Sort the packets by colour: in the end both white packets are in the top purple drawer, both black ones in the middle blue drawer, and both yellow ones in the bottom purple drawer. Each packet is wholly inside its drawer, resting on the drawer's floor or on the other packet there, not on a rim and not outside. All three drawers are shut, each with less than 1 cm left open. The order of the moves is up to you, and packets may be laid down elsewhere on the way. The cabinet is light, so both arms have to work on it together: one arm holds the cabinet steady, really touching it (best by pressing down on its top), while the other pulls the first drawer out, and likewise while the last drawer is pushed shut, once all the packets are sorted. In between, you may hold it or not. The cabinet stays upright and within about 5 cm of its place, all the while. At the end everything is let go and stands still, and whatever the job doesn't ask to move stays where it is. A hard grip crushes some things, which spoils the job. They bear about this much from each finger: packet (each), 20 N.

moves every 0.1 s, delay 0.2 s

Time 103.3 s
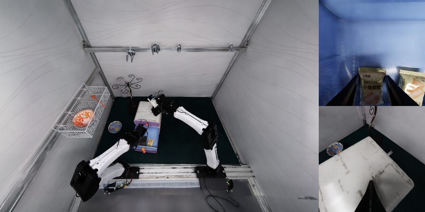C551 R488667380447569550569500573000 L466704330504592539599501486054

R500509500 L501500500500500500495
R500509500 L500499500500500500495
R500509500 L500500500500500500495
R500509500 L500499500500500500495
R500509500 L500499500500500500495
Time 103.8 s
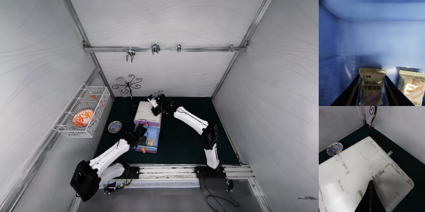C551 R488667380447569550569500573000 L466704330505592539599501486046

R500509501 L500500500500500500495
R500509501 L500500500500500500495
R500509500 L500500500500500500495
R500509500 L500500500500500500495
R500509500 L498494498500501500507
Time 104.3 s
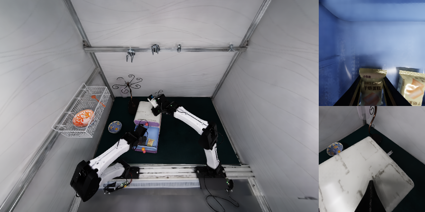C551 R488667380447569550569500573000 L466704330505592539599501486041

R500509500 L497489495
R500509500 L497470499505503498500
R500509500 L498452505511504495500
R500509500 L492436520519505492500
R500509500 L484431531524505491500
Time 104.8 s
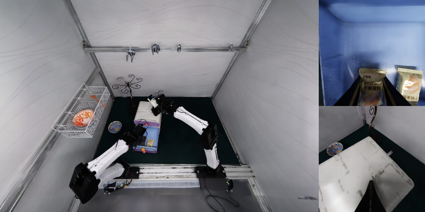C551 R488667380447569550569500573000 L465697330508590543599499485041

R500509500 L468447536524504497500
R500509501 L461461539523506501500
R500509500 L453486535520506506500
R500509500 L448504530517506509500
R500509500 L455526528510505510500
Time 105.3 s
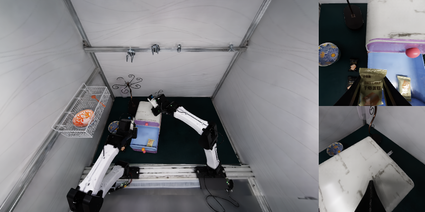C551 R488667380447569550569500573000 L449680343508575566599498490041

R500509500 L463535532505504510500
R500509500 L479538546498504506500
R500509500 L488541556492501502500
R500509500 L497538561487500499500
R500509500 L502530564486500499500
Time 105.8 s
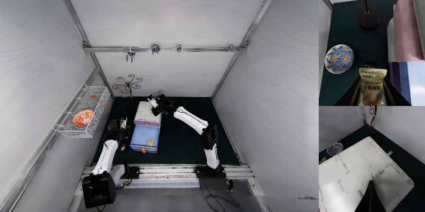C551 R488667380447569550569500573000 L434701352502582557599504490041

R500509500 L506520566491500499500
R500509501 L507523561492499499500
R500509500 L505526540495499499500
R500509500 L503526525
R500509500 L502521507
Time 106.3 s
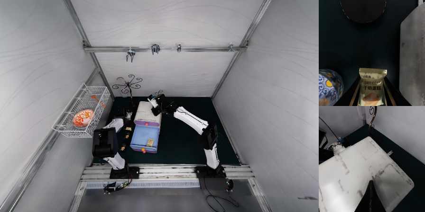C551 R488667380447569550569500573000 L435715375504591541599501487041

R500509501 L502516503500498499500
R500509500 L501510501
R500509500 L501507501
R500509500 L502506500499499499526
R500509501 L502505500499499499526
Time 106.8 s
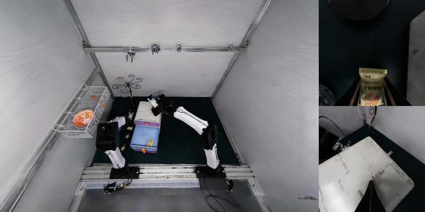C551 R488667380447569550569500573000 L435721376504592539599501487041

R500509500 L502506497498499499515
R500509500 L503507495497499499500
R500509500 L502501492495499499500
R500509500 L501494489493500500500
R500509500 L494482484489500500500
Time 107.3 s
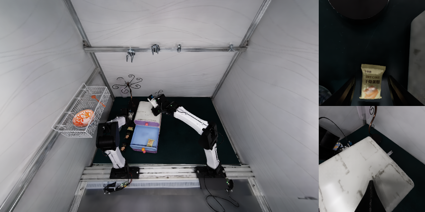C551 R488667380447569550569500573000 L435721376504592538599501487066

R500509500 L488469483487500501500
R500509500 L488461472489500502500
R500509500 L490461457491501502500
R500509500 L497473444501502500500
R500509500 L500487440511502499500
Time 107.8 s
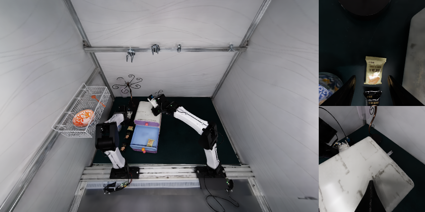C551 R488667380447569550569500573000 L432712370504596529599500488066

R500509501 L501507444512501498500
R500509501 L501513461514501499500
R500509500 L501513482510501499500
R499509500 L501512490505501500500
R499509500 L500504501504501500500
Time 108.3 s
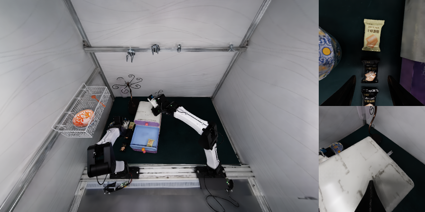C551 R488667380447569550569500573000 L432715346504593535599500489066

R500509500 L500499504504501500500
R500509501 L500497504503501500500
R500509501 L500498503
R500509501 L500498501
R500509500 L500498501
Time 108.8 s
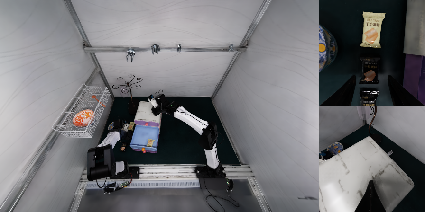C551 R488667380447569550569500573000 L432716346504593537599500489066

R500509500
R499509500
R500509500
R500509500
R500509501
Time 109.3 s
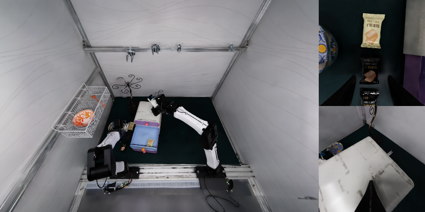C551 R488667380447569550569500573000 L432716346504592538599500488066

R500509500
R500509500
R500509500
R500509500 L498502506502500500500
R500509500 L495504513504501501500
R500509500 L495513513504500501500
R500509500 L496522509
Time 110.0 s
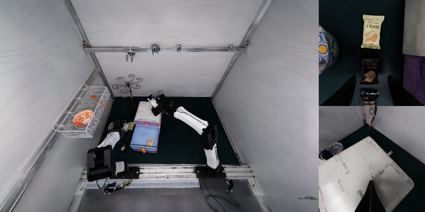C551 R488667380447569550569500573000 L432716347504591541599501488066

R500509500 L499524501499500499495
R500509500 L500520497497500499495
R500509501 L500511499498500499495
R500509501 L501506500499500500495
R500509500 L501504500499500500495
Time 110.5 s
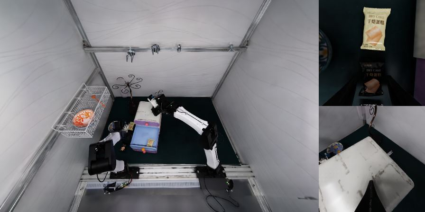C551 R488667380447569550569500573000 L431723348504592540599500489061

R500509500 L501504500499500500495
R499509500 L501504499498500500495
R500509500 L501504499498500500495
R500509500 L501504499498500500495
R500509501 L500503500499500500495
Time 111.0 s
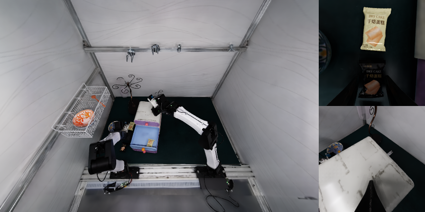C551 R488667380447569550569500573000 L431723348504592540599500489052

R500509500 L500501500500500500495
R500509500 L499500501500500500495
R500509500 L500500501500500500495
R500509500 L500500501500500500495
R500509500 L500499501500500500495
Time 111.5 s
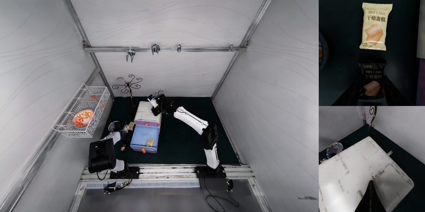C551 R488667380447569550569500573000 L431724347505592539599500489043

R500509500 L499499501500500500495
R500509500 L500499501500500500495
R500509500 L500499500500500500495
R500509500 L500499501500500500495
R500509500 L499499500500500500495
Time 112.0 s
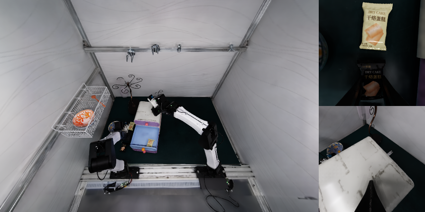C551 R488667380447569550569500573000 L431724347505592539599500489037

R500509500 L500499500500500500495
R500509500 L501495495498500500507
R500509501 L502490490496500499500
R500509501 L503471485497498500500
R500509500 L504452484499497502500
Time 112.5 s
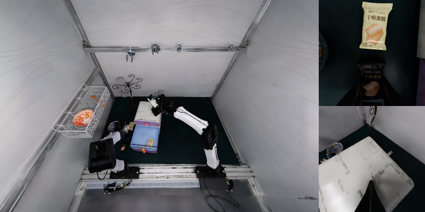C551 R488667380447569550569500573000 L431724347505593537599499489036

R499509500 L508432482500497503500
R500509500 L512424477498496503500
R500509501 L521428468496494501500
R500509500 L528436461494493500500
R500509500 L541456457495493498500
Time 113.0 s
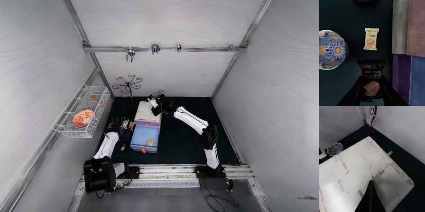C551 R488667380447569550569500573000 L435696345502589545599504488036

R500509500 L548470458497492497500
R500509500 L552493468499492496500
R500509500 L549506481502490495500
R500509500 L535527495501490497500
R500509500 L523545503499491499500
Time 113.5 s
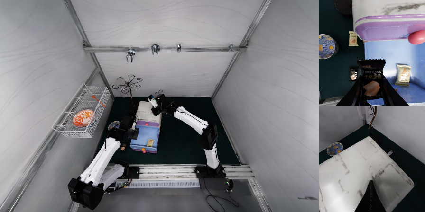C551 R488667380447569550569500573000 L460683333509589544598500481036

R500509500 L508548507498491500500
R500509500 L504540507500494500500
R500509501 L499526505502496500500
R500509501 L497520501501497501500
R500509500 L496512501501497501500
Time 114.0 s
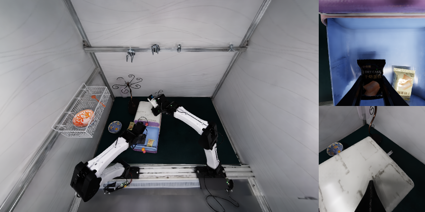C551 R488667380447569550569500573000 L466700331506592538599500486036

R500509500 L496507501502497501500
R500509500 L496503502502497501518
R500509500 L496503502502497501518
R500509500 L495503501501497501511
R500509500 L494503500501497502500
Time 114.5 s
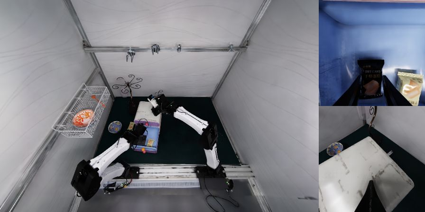C551 R488667380447569550569500573000 L466703331506592538599500486053

R500509500 L494495499504497501500
R500509500 L495486499507497499500
R500509500 L497469497514497495500
R500509500 L499457493518497492500
R500509500 L514458481512499489500
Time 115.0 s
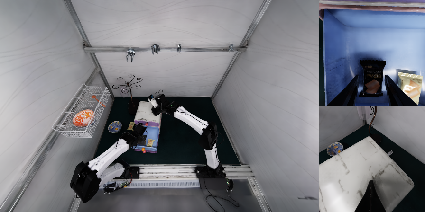C551 R488667380447569550569500573000 L465699332506589545599499489053

R500509500 L527465472504501489500
R500509500 L537472472489502493506
R500509500 L539475476479501497506
R500509501 L528495484471500505500
R500509501 L520516484466502511500
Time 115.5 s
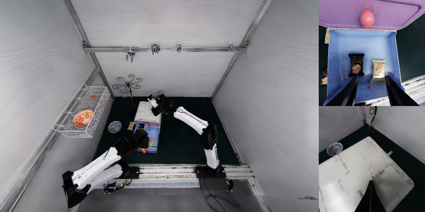C551 R488667380447569550569500573000 L478683324522584549597486481059

R500509500 L507535484465502516500
R499509500 L500536488466501517500
R500509500 L498527494477500513500
R500509500 L498518498486500508500
R500509501 L497506497494501504500
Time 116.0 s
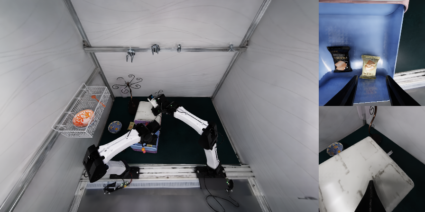C551 R488667380447569550569500573000 L485694323503599511599499486059

R500509500 L497499498497501501500
R500509500 L497497497497501501500
R500509500 L497497497497501501500
R500509501 L497497497497501501500
R500509500 L497497497
R500509500 L497498497
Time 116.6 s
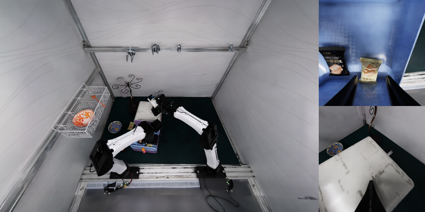C551 R488667380447569550569500573000 L485696323501600508599500486059

R500509500 L498499497
R500509501 L498500498
R500509500
R500509500
R500509500
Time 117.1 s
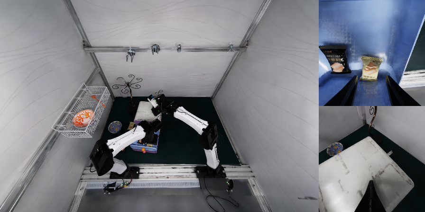C551 R488667380447569550569500573000 L484696322500600506599501485059

R500509500
R500509500 L503508504502499498500
R500509500 L505515507503498497500
R500509501 L500524502501498499495
R500509500 L495529496499498501495
R500509500 L496522496499498501495
R499509500 L499512499500498500495
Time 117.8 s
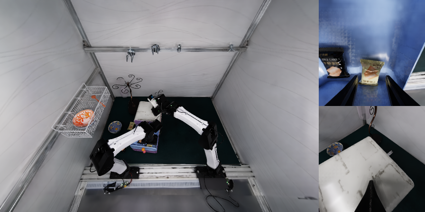C551 R488667380447569550569500573000 L484701322500600506599501486055

R500509500 L501505502501498499495
R500509500 L501504501501499499495
R500509501 L500504500501499500495
R500509500 L500504500501499500495
R500509500 L499504499500499500495
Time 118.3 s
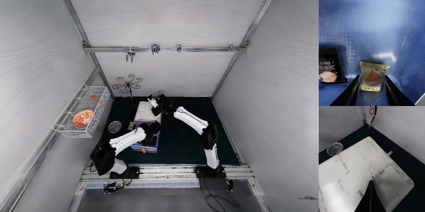C551 R488667380447569550569500573000 L484703322500600506599501486046

R500509500 L499503499500499500495
R500509500 L499501499500499500495
R500509500 L499501499500499500495
R500509500 L499500499500499500495
R500509501 L500500500500500500495
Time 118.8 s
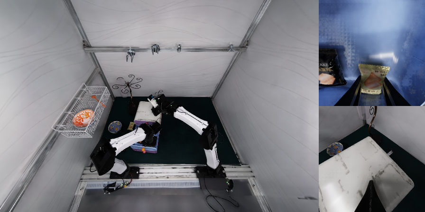C551 R488667380447569550569500573000 L483704322500600506599501486038

R500509501 L500500500500500500495
R500509500 L499500500500500500495
R500509500 L501493504504499498495
R500509500 L502486507508499497507
R500509500 L508466515520497490500
